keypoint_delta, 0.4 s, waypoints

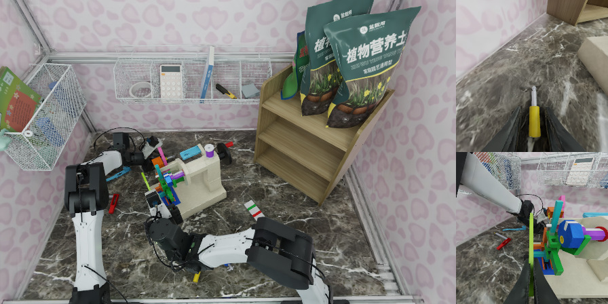R -228 708 392, -50 17 85, 86 0 50, 6. L -283 866 691, 78 49 39, 44 1 -90, 34. Camera 879, -1 77 64, 100 1 0

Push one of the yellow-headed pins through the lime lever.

R500500500505500503495500497 L500501498496503504500504496
